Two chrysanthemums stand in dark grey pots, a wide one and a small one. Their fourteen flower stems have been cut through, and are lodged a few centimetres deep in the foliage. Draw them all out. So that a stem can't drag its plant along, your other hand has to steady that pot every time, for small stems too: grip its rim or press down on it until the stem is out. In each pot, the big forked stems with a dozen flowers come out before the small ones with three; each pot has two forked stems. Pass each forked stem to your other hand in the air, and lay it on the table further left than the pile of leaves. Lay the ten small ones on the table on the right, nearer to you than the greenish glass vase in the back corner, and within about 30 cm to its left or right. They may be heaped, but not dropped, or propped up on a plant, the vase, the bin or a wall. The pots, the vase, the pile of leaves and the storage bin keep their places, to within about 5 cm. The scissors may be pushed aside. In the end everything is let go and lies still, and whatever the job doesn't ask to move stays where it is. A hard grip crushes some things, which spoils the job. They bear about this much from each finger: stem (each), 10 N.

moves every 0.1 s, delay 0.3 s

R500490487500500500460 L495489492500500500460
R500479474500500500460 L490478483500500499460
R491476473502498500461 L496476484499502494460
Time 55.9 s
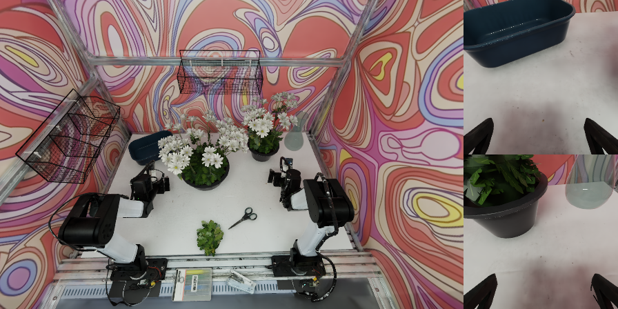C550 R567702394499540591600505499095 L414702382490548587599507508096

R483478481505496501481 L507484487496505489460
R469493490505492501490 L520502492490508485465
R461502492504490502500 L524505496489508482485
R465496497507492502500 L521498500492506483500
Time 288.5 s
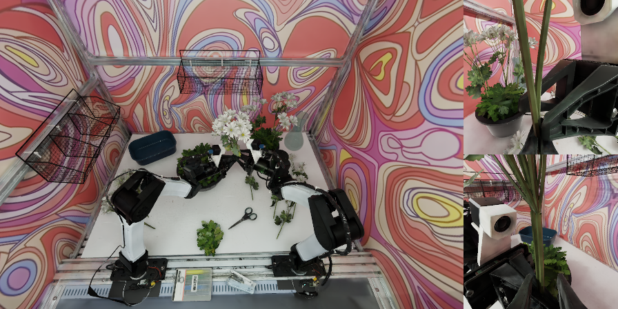C550 R511654380413499550550504587023 L513660381591486539539498408004

R525502504502502501500 L459494484492490508500
R531505510502504501500 L458498484488487510500
R531508513502504500500 L457505487485484512500
R530511515501503500500 L455517490481482513500
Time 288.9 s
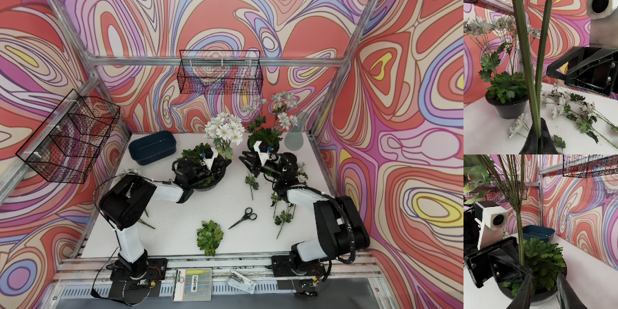C550 R516653379413498550550503587023 L503662378589493545545495411004

R529512515501503500500 L453527490479481514500
R528511516502503500500 L451532489478480514500
R528509516502503500500 L449533488478480513500
R519502511503501500500 L462529490482485510500
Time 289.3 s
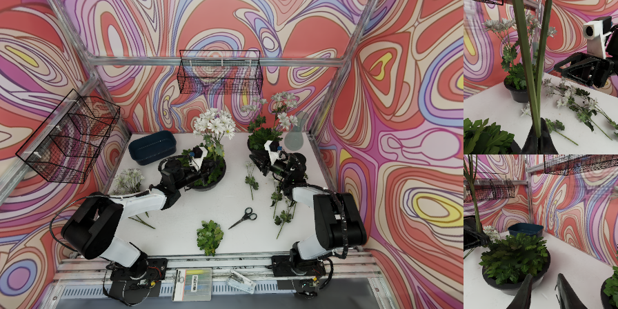C550 R527658384417499556556504583023 L491657373582505558558490419004

R518499512504501500500 L462530490482485509500
R520498514505501500500 L459532488482484509500
R517497513505501500500 L464526488485486507500
R521500515504502500500 L461523486485485506500
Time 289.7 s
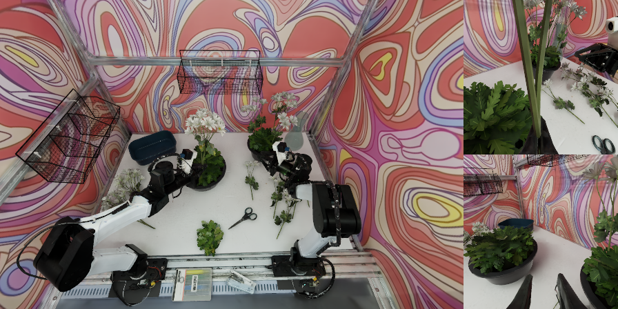C550 R536664389420501560560507580023 L478661370569522569572486432004

R522499516505502500500 L460524486484483506500
R518497514505502500500 L465523488486486505500
R521500516504502500500 L462524486486484505500
R522500516504502500500 L459526485485483506500
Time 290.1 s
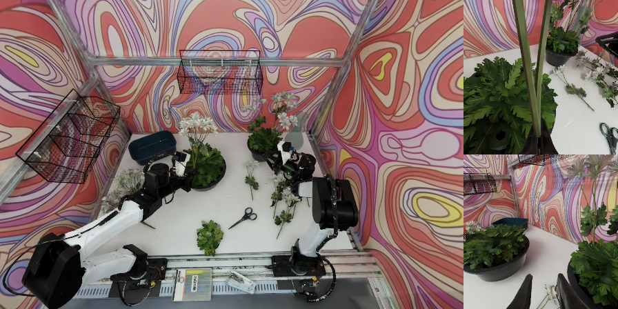C550 R543667393421500562562507578023 L468666368557536574582484445004

R519499515505501500500 L465523486487486505500
R522501515504502500500 L462524485486485506500
R523502516504502500500 L460527484485483506500
R518499514504501500500 L466522486487486505500
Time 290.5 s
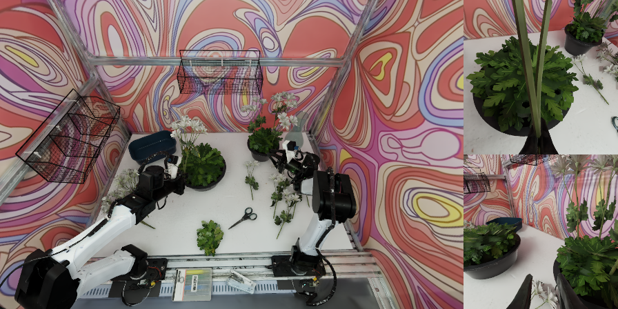C550 R550670398423499564564507576023 L458670365543547577590484460004

R521501517504501500500 L464521485487485505500
R522502518504501500500 L462522485486484506500
R518500517504501500500 L468517487489486505500
R520502519 L466516485488485505500
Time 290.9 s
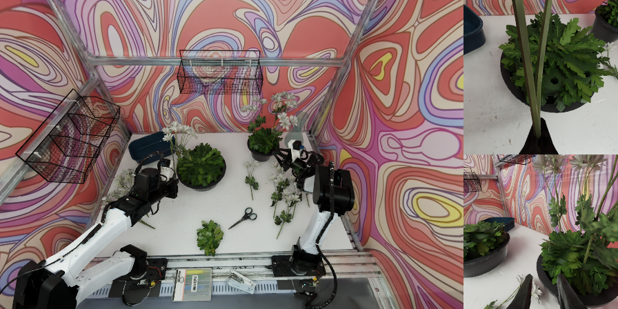C550 R557673402425498566566507575023 L447676361529559575596486475004

R520501521 L464515484488484505500
R517500519 L469511487491486504500
R518501521 L468512485490485504500
R516501524501499500500 L466514483489484504500
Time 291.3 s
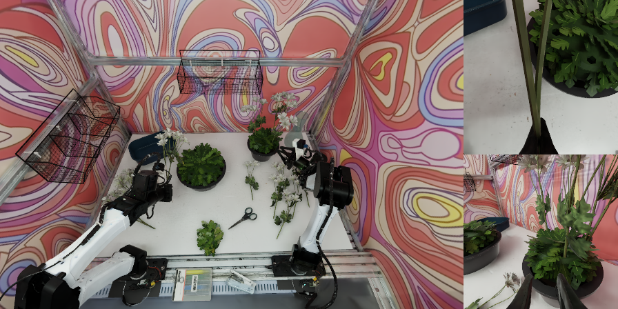C550 R563675408426497567567506574023 L437683357515571569599490489004

R513501522 L471511486490485503500
R510502524499497501500 L471515485488485503500
R507503526498495501500 L471521483484485502500
R505502522498496501500 L476516486488488502500
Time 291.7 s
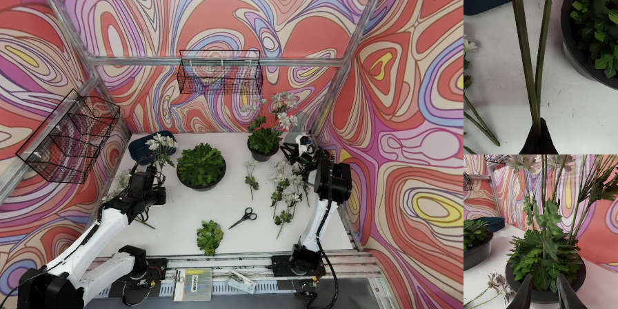C550 R568676415426496567567504575023 L428688353501579562600495504004

R499503525498494501508 L484520488485491500500
R494503527498492501508 L492522492484495498500
R495502524498493501505 L494518494487495497500
R490503522497493502500 L498519494486497496500
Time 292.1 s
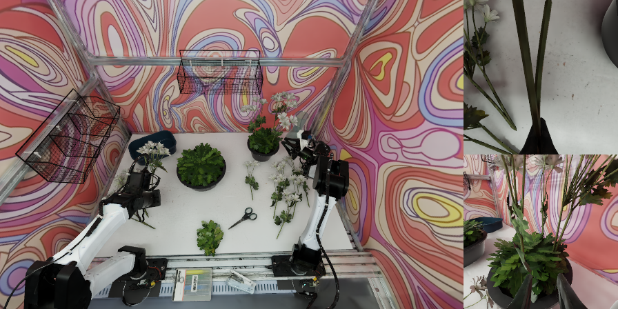C550 R570675422423495564564502577025 L420694350492587549599499517004

R486503519497492502500 L502516494487499495500
R486501521498492501500 L502517496487499495500
R488502517497493501500 L502515494489499496500
R493503509497496501500 L502512493491500496500
